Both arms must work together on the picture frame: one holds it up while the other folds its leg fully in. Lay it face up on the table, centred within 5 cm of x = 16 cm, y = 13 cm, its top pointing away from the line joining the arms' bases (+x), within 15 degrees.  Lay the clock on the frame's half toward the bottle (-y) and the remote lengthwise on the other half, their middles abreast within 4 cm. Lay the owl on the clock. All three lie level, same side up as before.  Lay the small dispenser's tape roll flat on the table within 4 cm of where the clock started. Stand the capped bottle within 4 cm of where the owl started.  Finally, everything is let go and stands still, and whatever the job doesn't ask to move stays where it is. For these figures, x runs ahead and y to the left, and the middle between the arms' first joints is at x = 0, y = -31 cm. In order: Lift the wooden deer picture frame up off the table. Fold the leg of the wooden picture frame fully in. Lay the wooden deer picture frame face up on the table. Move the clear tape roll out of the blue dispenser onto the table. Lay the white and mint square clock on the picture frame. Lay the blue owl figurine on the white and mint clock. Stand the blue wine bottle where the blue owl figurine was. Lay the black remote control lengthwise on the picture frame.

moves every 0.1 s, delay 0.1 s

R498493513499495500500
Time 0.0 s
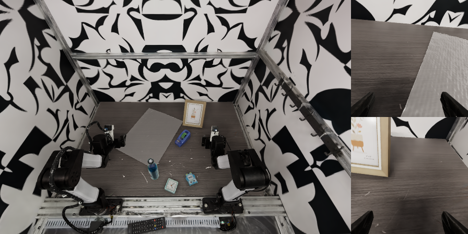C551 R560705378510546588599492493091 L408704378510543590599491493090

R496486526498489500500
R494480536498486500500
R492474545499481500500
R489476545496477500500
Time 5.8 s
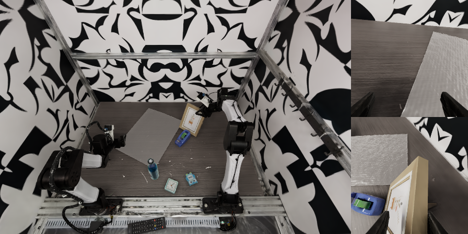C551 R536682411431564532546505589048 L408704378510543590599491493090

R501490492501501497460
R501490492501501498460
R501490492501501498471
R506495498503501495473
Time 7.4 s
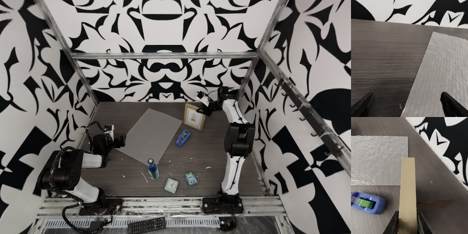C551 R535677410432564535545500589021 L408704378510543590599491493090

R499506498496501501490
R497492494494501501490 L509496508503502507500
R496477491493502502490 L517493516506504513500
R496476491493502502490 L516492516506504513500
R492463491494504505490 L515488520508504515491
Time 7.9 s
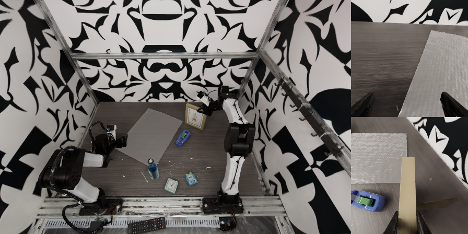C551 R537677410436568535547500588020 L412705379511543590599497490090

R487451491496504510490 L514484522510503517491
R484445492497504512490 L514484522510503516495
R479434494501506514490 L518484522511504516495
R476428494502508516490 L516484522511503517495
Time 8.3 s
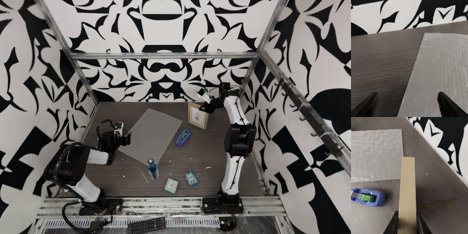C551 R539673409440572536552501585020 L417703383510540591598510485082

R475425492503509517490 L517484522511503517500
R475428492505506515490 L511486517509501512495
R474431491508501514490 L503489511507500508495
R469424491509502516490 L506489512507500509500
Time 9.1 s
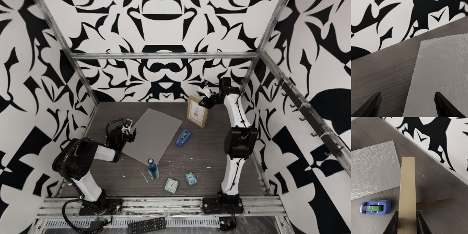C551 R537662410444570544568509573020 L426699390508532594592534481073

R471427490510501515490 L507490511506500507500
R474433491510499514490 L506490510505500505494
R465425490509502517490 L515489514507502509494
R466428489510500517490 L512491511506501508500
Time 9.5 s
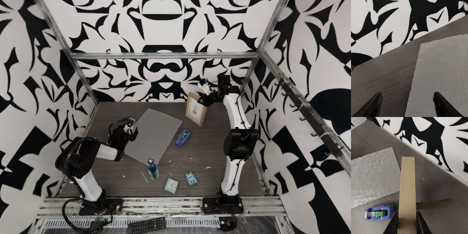C551 R535658411445568547572511568020 L428698392507529595590540481069

R469431488510499515490 L508493509505501506500
R465423487510501518490 L512491511507501508500
R470429488510500516490 L509491510506501507500
R471432488510499515490 L508492509506501505500
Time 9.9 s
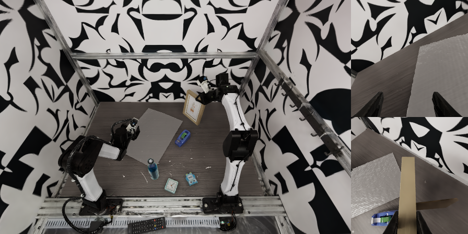C551 R532653411445566551576515564020 L431697394507527596586547481067

R470429488511499516490 L508491508506501506500
R473432488511498515490 L506492508505500504495
R475434488511496514490 L506493507504500503495
R466425487511500518490 L515491511507501508500
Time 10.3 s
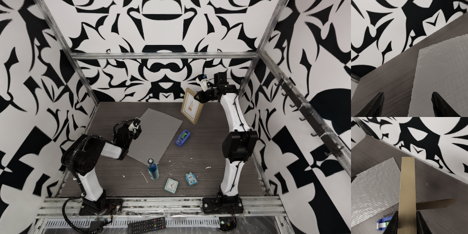C551 R529651411445565553578518560020 L433696395507525597583552481064

R467428487511499517490 L513491510506501507500
R468432486510498516490 L511493509505501506500
R463426485510500519490 L515490511507501509500
R469430486509500518490 L512491510507500507500
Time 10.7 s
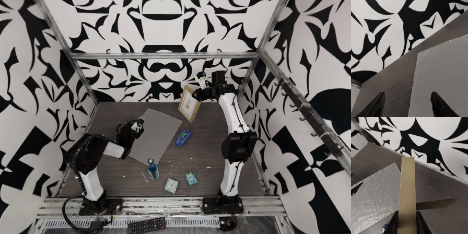C551 R526647411445562555580521556020 L437695397507523597580557481063

R472431486511498516490 L510492509506500505500
R476433485512496514490 L504494505504500503500
R478432486512496514490 L503493506504499503500
R478433486513495514490 L503494506504499502500
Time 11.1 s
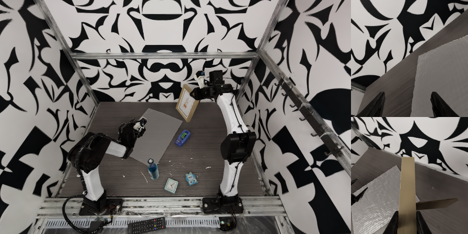C551 R523646412445562557582526551020 L439694398507520598576562482063

R477434485513494513490 L503494505504500501500
R466429486511498518490 L516492509506501507500
R466430485511498518490 L515493509506501507500
R468430485511497517490 L514494508505501505500
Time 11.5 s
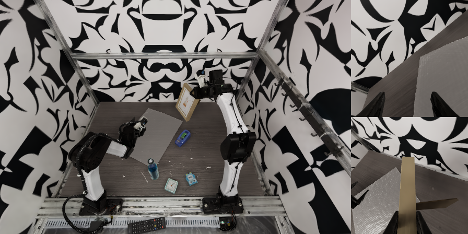C551 R522645412446560559583528548020 L441693399506518598574566483063

R475432484512495515490 L505495505504500503500
R470426487511500519490 L514491509507500508500
R470428487511499518490 L513492509507500507500
R472428486512498517490 L511493508506500505500
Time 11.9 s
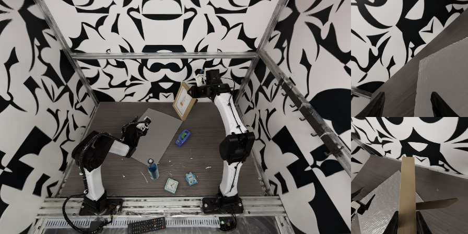C551 R519643413446559560584533544020 L444693401507516599569570484063

R475431485513495515490 L504495504504500503500
R468432488510499520490 L514491509507500508500
R469433488511499519490 L514492509506500507500
R470434487511497518490 L513493507505500505500
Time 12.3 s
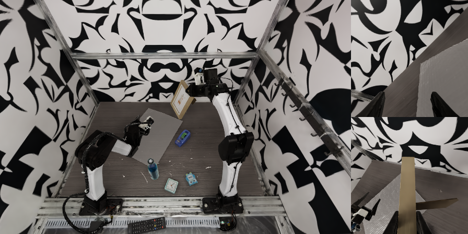C551 R516641413446557562584537539020 L448692402507513599565575486063

R463433489510499521490 L519492507507501510500
R468436488509499519490 L514493507507500508500
R457440493507502524490 L526490511509501513500
R448445496504504527490 L532489511511501516500
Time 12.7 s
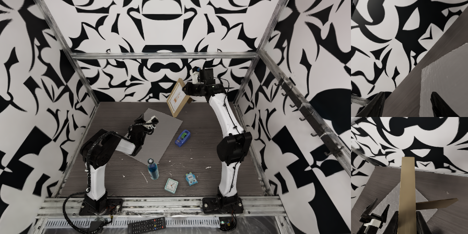C551 R511639414447554565584543533020 L453690404508509599558581488063

R455446497505502525490 L526489510510501513500
R452457500503503526490 L520491507508500511500
R452466505501504527490 L512493505507499509500
R456467506502504525490 L509493505506499507500
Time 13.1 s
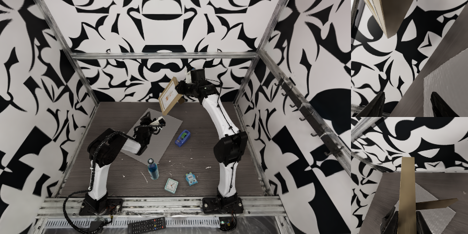C551 R501637414446550567580554525020 L461688406510503599546588492063

R452473507500503526490 L508495505505499506500
R449477506499503527490 L511496504505500505500
R452475505500502527490 L512496504505500504500
R450475505499503528490 L511497504504500504500
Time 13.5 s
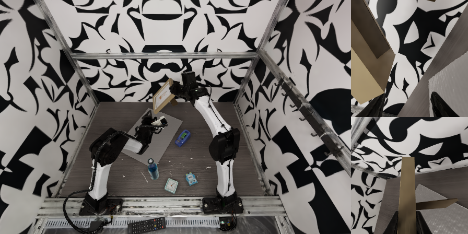C551 R493642418447549569576563513020 L463687407509501600541591496063

R447476504498503530490 L513496503505501504500
R445475500499501529490 L515491503505502502500
R439480495497499529490 L518488502506504501500
R442478492497498528490 L515488502506504500500
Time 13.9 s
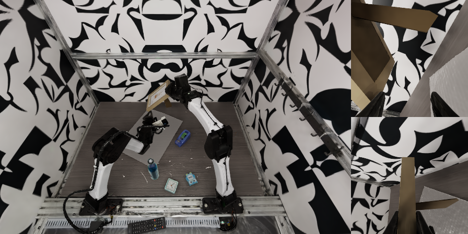C551 R487648423450547573569573500020 L463689408505501600536593497062

R451470495499500528490 L510494502504503500500
R465460497503500525490 L508497502503502500500
R469456496504500524490 L507498502503502500500
R471455495504499523490 L507499502502502500500
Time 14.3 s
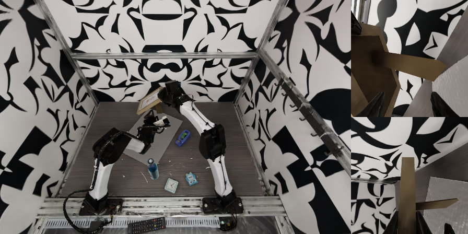C551 R475657421448549570559580488020 L465686408507498600535594500062

R470459494503498522490 L507500501
R468464491503497520490 L507500501
R467467490503496519490 L506500501
R468468490503496518490 L504500501
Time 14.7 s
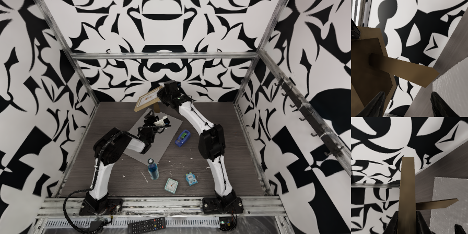C551 R474656422448547572553583484020 L466686408507497600535594500062

R469468491503496518490 L502499500
R470467491503496518490
R472466492503495517490
R474464492504495516490
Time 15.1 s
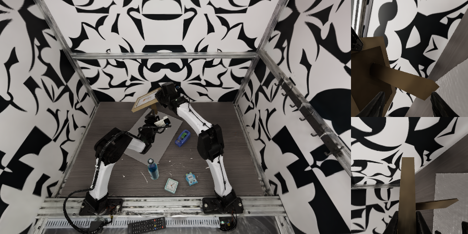C551 R471659421448547571549585480020 L467686408509496600535594501062

R476462493505494515490
R476460493506494515490
R476459492506494515490
R476459492506493515490
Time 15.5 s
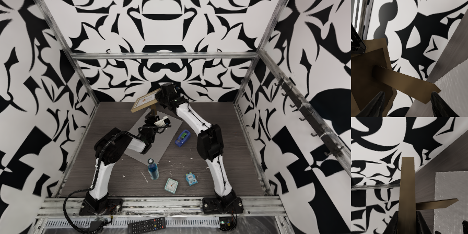C551 R470660421448547571547585478020 L467686408509496600535594501062

R478461493507493513490
R483464494506494511490
R490468497506496508490
R496474499505498505490
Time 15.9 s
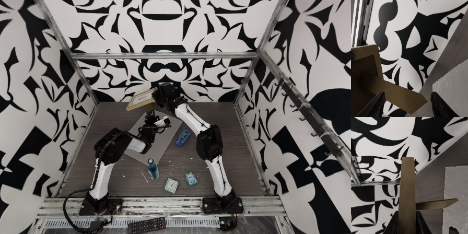C551 R465655419442541570541589481020 L467686408509496600535594501062

R500484500504499503490
R502493500
R504497499
R504499499
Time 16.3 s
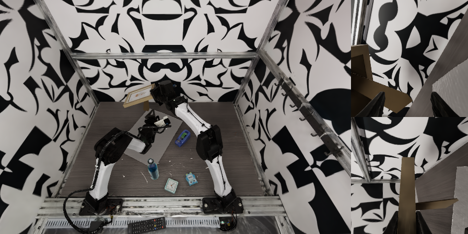C551 R463650419438536570537592486020 L467686408509496600535594501062

R504500499
R503500498
R503500498
R502500498
R502499498
R502498499
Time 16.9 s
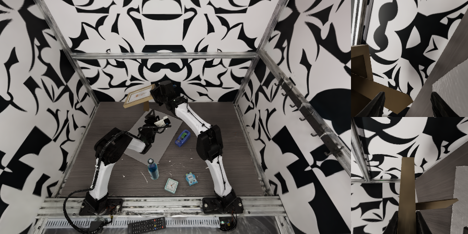C551 R463650419438536570537592485020 L467686408509496600535594501062

hold
hold
hold
R500502500
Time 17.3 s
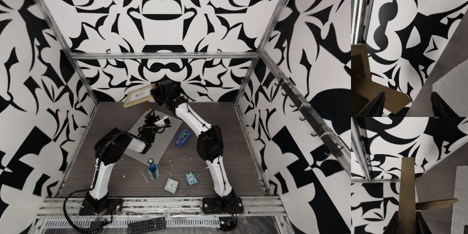C551 R463649419438536570537592486020 L467686408509496600535594501062

R500502500
R500502500 L501500515501501500500
R500502500 L502500530501502500500
R500502500 L503500531
R500502500 L496502533501502501500
R500502500 L490504533500502501500
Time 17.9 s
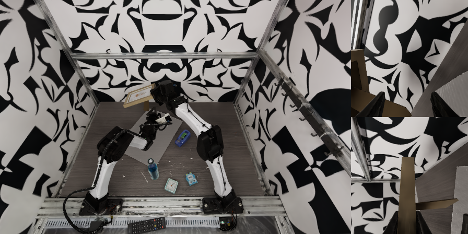C551 R463649419438536570537592486020 L469685415511494599536593502062

R500502500 L483504531500503501500
R499502500 L476504526500503501500
R500502500 L468502516
R500502500 L464500511
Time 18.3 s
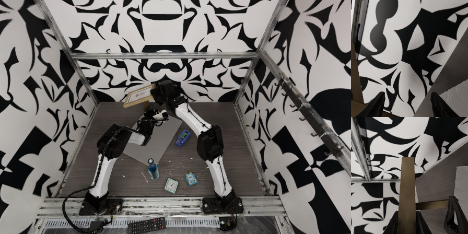C551 R463649419438536570537592486020 L463686423512493599535594502062

R500502500 L463496506
R500502500 L460490504
L461474504
R500502500 L463459504504501497500
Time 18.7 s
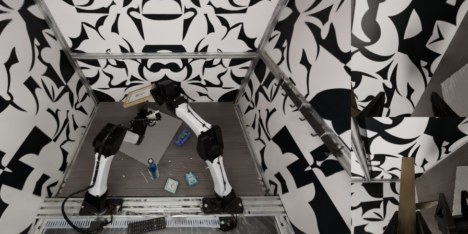C551 R463649419438536570537592486020 L451691425513498599533594497062

L466449504505501497500
L468448504504501497500
R500502500 L479463502503501498500
R500502500 L488477500
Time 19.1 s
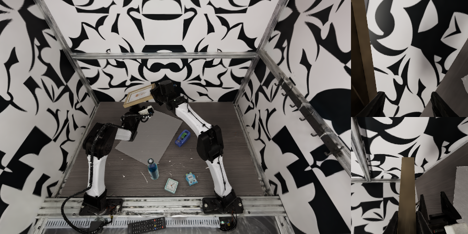C551 R463649419438535570537592486020 L441680426512495599534594501062

R500503500 L498489485
R500503500 L502492470
L504490462502501498500
L505479459505500497500
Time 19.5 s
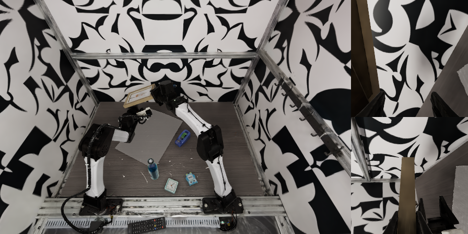C551 R463650418438536570537592486020 L439682423513499599533594497062

L504471458507499496500
L501469459508498496500
L497467460508497496500
L495467459507497497500
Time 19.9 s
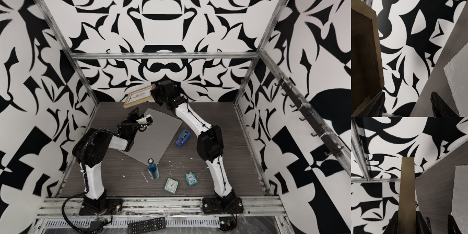C551 R464650418438536570537592485020 L443682407516501599532594494062

L494470465506497497500
L492465472504497497500
L490462478501496498500
L484460487496496499500
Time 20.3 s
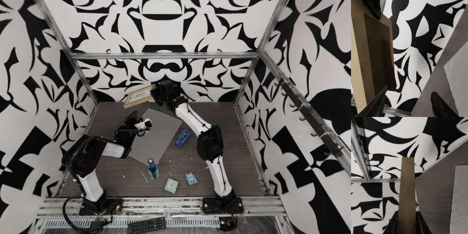C551 R464650418438536570537592485020 L443675396516498599534594497062

L482460496492496500500
L479465505488496500500
L478467512485496501500
L482482509487497501500
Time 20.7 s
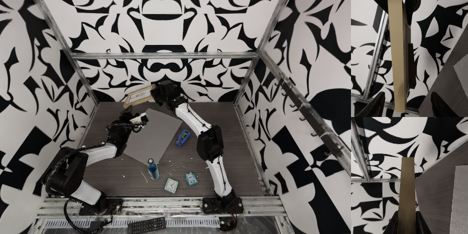C551 R464650418438536570537592485020 L439660394513500599534594495062

L490496503489499500500
L496508499492500500500
L497506499495500500500
L497497500
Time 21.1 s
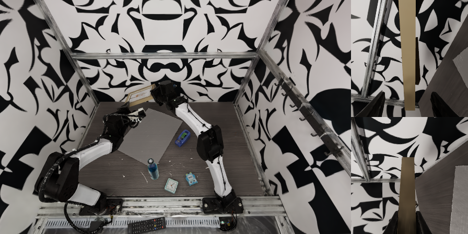C551 R464650418438536570538592485020 L436658396511510599533594487062

L497494500
L497492500
L497490500
L498489500
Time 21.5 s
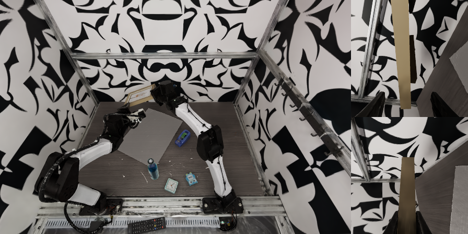C551 R464650418438536570538592485020 L436659396511513599533593484062

L499490500
L500493501
L500497501
hold
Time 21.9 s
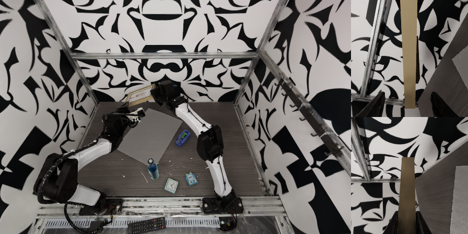C551 R464650418438536570537592486020 L435657396511511599534593486062

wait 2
L502501513500500499500
L504503525500499499500
L506506535
L508515538497498500500
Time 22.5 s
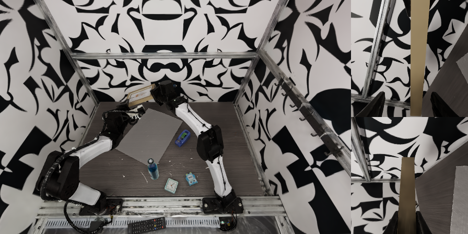C551 R464650418438536570537592486020 L436654400511509599535593488062

L505516525497499500500
L503512513
L500510503498499500460
L500509502498499500460
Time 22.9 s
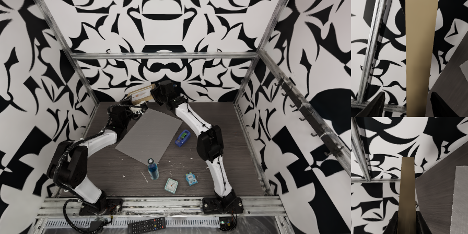C551 R464650418438536570537592486020 L438656408510510599535593487062

L500509502498499500460
R501504500 L499506502499499500478
R501505499 L499505502499499500482
R501504499 L499505502499499500482
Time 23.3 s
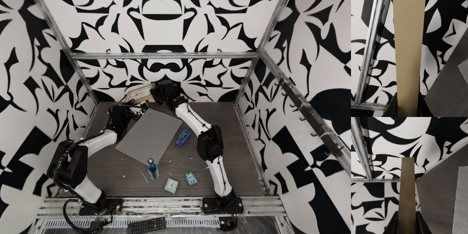C551 R463649419438534570536592487020 L438657408511511599535593486020

R501504499 L499505502499499501482
R501504499498500499537 L499505501
R500504499498500499537 L498504501
R500504499498500499529 L498502500
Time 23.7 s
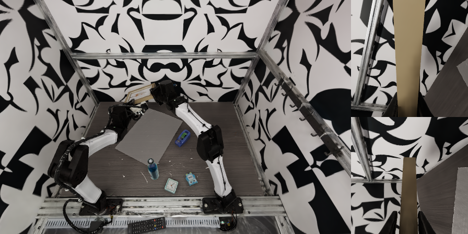C551 R463648419438534571536592487041 L438659408511512599536592485020

R500509499497500498500 L499492499
R500509499497500498500 L500491499503500501490
R500508499497500499500 L500491499503500500490
R500508500 L500491499503500500490
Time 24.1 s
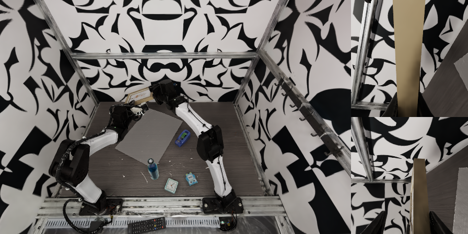C551 R464647419438534571536592487056 L438661408509514599535592483020

R513507495496500497500 L488496492501499499490
R525506491495500496500 L476501485500497498490
R527506488495500496500 L473503482499496498490
R534511484492501492500 L472502477497492496490
